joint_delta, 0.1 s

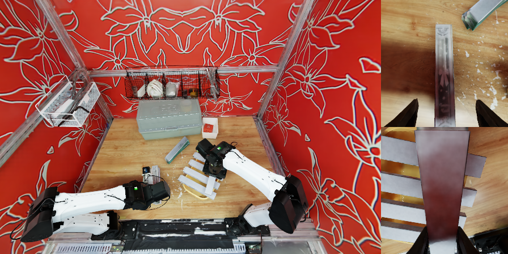R joints 39 78 64 -71 7 60, 202 -166 140, 16 -3 -99, -37 -93 -3, 32. L joints -70 70 40 -48 -33 -75, 161 130 93, 57 3 -82, 14 -99 7, 71. Camera -134 -63 859, 67 0 -74, -3 -100 -3

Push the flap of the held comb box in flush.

R552463515508595434493 L530427505504543540501
